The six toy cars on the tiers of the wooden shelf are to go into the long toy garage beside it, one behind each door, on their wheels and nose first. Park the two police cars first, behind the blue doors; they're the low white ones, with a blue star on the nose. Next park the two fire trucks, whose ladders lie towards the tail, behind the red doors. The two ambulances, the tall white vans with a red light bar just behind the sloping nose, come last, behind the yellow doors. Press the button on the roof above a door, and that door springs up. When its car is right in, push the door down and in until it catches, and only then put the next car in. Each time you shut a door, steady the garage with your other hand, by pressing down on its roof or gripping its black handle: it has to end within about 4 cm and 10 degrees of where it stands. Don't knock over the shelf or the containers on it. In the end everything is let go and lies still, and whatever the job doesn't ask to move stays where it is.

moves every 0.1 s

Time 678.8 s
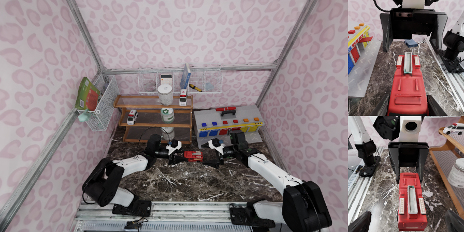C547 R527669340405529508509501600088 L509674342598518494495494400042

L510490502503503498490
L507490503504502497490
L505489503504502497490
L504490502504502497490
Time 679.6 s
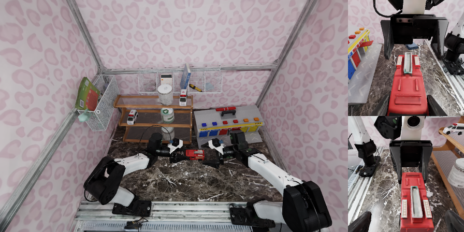C547 R527669340405529508509501600088 L511672343598517493494497400042

L501499498
L500499498
L500499498
L500498499
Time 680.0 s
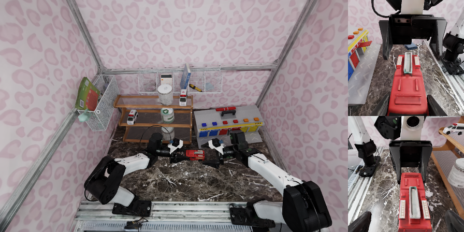C547 R527669340405529508509501600088 L512672343598517492492497400042

hold
hold
hold
hold
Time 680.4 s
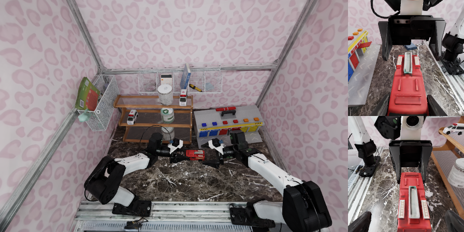C547 R527669340405529508509501600088 L512672343598516491492497400042

R497504502500500500484
R494508504499500499484
R492512505498500499491
R491517506497501498500
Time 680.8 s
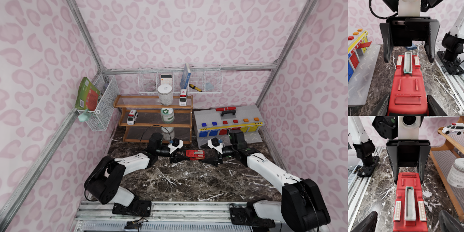C547 R527669342405529508509501600073 L512672343598516491492498400042

R492514504497500499489
R495510502498501499489
R497506501499500499494
R498505500
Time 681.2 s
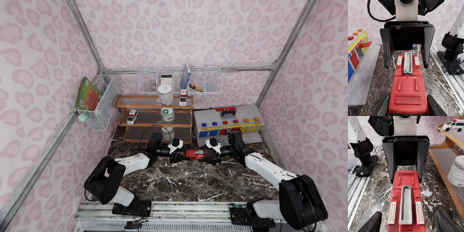C547 R525672343405529508510503599063 L512672343598516491492498400042

R498504499
R498505499
R498504499499500499488
R499503499499500500488
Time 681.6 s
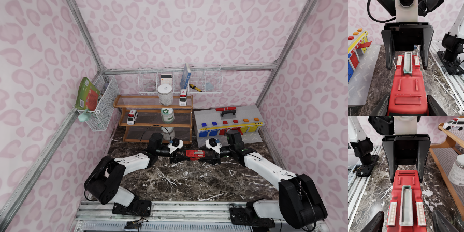C547 R525672343405530508509503600054 L512672343598516491492498400042

R500502500500500500494
hold
hold
hold
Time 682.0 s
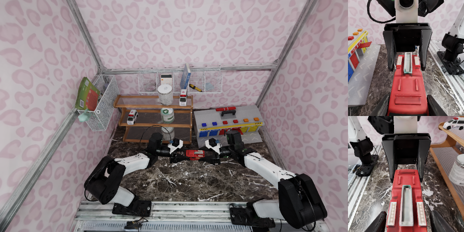C547 R525673343405530508509503600051 L512672343598516491492498400042

R500500500500500500460
R500500500500500500460
R500500501500500500460
R500500501500500500460
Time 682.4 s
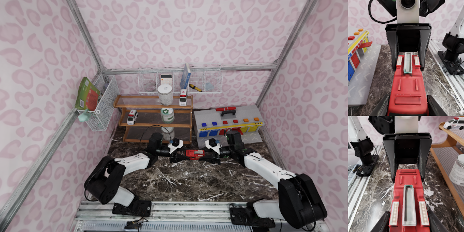C547 R525673342405530508509504600041 L512672343598516492492498400042

R500500501500500500460
R500500500 L500500499499500500526
R500500500 L500500499500500500526
R500499500 L500500499500500500524
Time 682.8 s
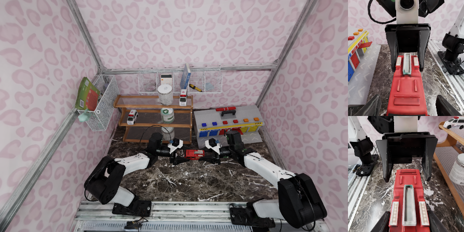C547 R525673343405530508509504599041 L512672343598516492492498400066

R500499500
R500498500
R500498500
R500498499
R505491500502500501490 L486503495498502501500
R511483500504500502490 L471505491497504502500
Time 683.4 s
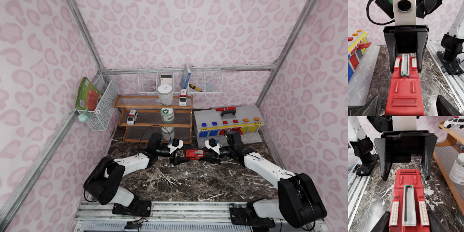C547 R525674343405531508510505599041 L511671342598516491491498400067

R512481499504499502490 L468506489496505502500
R515484503505503502490 L466504501496500502500
R516491505504507502490 L469503510496496503500
R515497505503508501490 L473501515497494503500
